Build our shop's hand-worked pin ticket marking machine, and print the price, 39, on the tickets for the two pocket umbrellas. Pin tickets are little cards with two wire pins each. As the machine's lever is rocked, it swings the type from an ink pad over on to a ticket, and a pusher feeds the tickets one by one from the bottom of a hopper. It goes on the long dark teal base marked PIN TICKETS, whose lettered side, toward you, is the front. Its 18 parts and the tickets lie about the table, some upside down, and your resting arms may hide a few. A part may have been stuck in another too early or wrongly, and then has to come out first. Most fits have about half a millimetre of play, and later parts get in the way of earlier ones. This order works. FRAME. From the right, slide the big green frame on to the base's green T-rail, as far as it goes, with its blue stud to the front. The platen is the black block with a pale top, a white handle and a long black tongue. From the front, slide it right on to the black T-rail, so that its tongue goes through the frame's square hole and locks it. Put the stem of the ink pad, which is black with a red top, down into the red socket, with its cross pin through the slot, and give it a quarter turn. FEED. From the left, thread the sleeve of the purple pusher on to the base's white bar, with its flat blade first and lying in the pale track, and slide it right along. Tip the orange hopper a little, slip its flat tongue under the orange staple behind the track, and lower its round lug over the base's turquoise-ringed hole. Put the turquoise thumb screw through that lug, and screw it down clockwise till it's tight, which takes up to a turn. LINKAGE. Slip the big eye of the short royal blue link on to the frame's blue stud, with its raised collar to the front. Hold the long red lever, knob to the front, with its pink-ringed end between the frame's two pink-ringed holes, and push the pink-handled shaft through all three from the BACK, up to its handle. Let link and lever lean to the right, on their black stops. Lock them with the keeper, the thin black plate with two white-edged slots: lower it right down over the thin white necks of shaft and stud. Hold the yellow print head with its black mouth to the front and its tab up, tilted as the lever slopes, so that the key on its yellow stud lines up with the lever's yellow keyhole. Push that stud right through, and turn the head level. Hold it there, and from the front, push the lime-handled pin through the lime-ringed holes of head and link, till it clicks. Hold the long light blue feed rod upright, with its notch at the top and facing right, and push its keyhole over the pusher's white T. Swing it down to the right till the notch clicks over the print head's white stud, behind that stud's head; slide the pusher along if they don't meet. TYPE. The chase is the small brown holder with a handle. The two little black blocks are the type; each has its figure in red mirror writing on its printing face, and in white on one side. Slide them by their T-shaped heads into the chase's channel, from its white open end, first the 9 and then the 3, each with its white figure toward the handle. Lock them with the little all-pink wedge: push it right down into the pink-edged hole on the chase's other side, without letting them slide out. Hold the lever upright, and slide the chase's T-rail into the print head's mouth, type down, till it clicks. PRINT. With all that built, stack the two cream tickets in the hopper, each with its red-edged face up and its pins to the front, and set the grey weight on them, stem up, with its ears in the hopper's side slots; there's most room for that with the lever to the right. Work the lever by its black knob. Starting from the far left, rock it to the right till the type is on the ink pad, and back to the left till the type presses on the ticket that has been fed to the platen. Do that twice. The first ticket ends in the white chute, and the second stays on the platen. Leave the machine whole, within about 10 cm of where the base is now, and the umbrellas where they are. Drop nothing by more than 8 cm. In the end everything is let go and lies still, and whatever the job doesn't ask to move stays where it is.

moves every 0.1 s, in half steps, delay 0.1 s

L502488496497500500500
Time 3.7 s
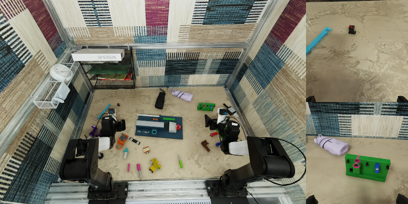C550 R590685376489523597599500511089 L434698375496552585600502503089

L504476492494502500500
L509454498499506498500
L512434508504512499500
L527448511506520498500
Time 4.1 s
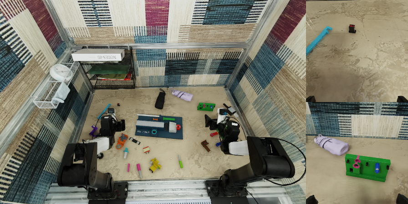C550 R590685376489523597599500511089 L434693375497553585600501503089

L539472506503530497500
L554494499500540497500
L563498497502548496500
L570496493505552493500
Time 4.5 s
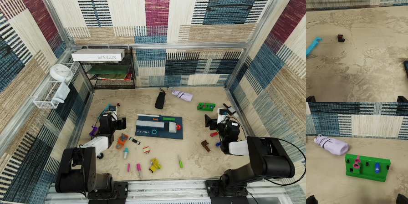C550 R590685376489523597599500511089 L440690375511552585599500488089

L573496491508556494500
L572496486509556492500
L571496482512558492500
L569492476514558491500
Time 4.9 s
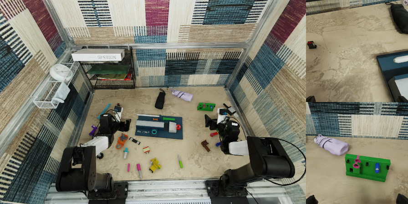C550 R590685376489523597599500511089 L450690373533549581593496464089

L568490472515558490500
L565486466518558490500
L563484463518558490500
L560484457519558489500
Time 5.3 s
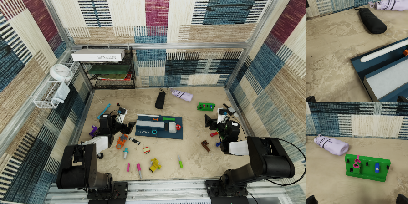C550 R590685376489523597599500511089 L459689370555543572581495441089

L558482454521556488500
L552482450521554488500
L544482453520550486500
L533482462517540489500
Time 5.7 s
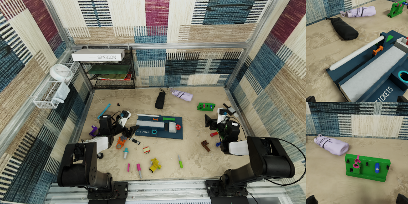C550 R590685376489523597599500511089 L467686364573534559564497423089

L527486464515534490500
L523488468514530491500
L520490470512526490500
L515494474509522492500
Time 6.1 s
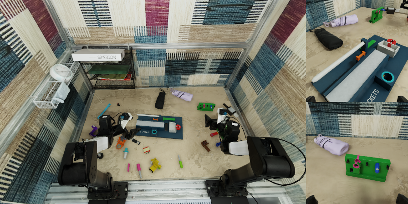C550 R590685376489523597599500511089 L470684360582528551553499415089

L512496474509520492500
L511494475509520492500
L509496477508518494500
L506498479505516493500
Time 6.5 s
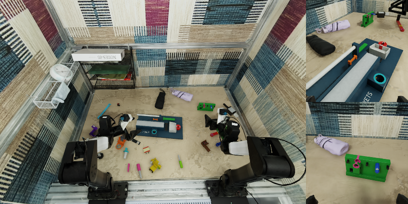C550 R590685376489523597599500511089 L472683358586524546547501412089

L504498481505514493500
L503500485503510495500
L502502487502508496500
L501504489500506497500
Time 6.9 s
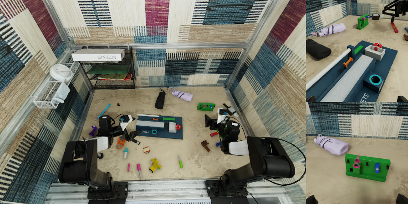C550 R590685376489523597599500511089 L472683357588522543544502410089

L499504490500506497500
L499504490
L501504492
L501504492
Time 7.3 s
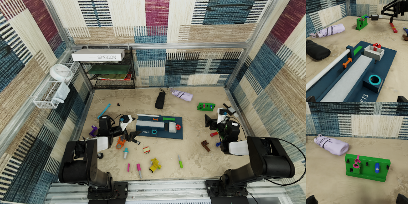C550 R590685376489523597599500511089 L472683356588521542543502410089

L500504494
hold
hold
hold
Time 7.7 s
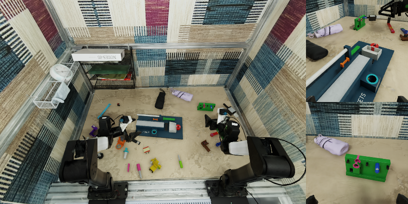C550 R590685376489523597599500511089 L473683356589521541541501409089

hold
R502516514489498491489
R505532527477494482489
R508526556472492474487
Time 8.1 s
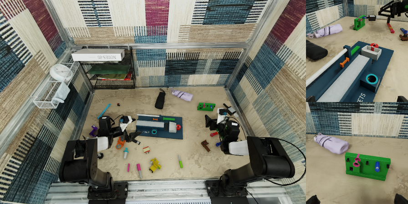C550 R590687377489527596599498512079 L473683356589521540541501409089

R509516576471488469492
R509510579470484468488
R508514572466482466491
R506514560463480466487
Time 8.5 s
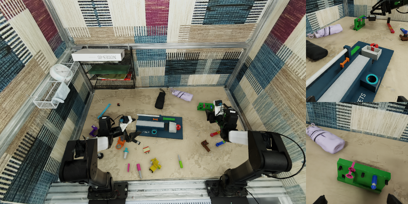C550 R591685391489538592597484518064 L473683356589521541541501409089

R503514553463478466492
R502510543462476467488
R503508537463476469492
R502502527461474470495
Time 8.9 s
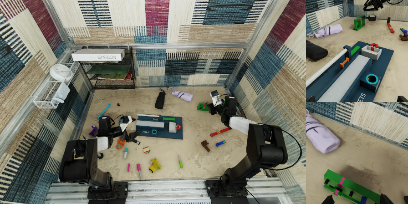C550 R593682401489552585591472529049 L473683356589521541541501409089

R501498520463472471500
R501496510461470473500
R500496503461468473500
R498502494461464473500
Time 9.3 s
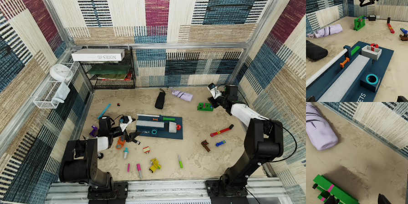C550 R594677407488564576582463544048 L473683356589521541541501409089

R497508490460462474500
R496520483458460475500
R496528480459458477500
R492538472458454478500
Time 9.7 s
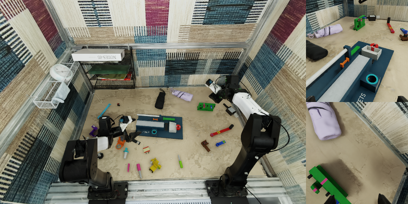C550 R595674409487576563567460562048 L473683356589521541541501409089

R491544468458452481500
R492544465457452484500
R492542460459450485500
R491536455461452491500
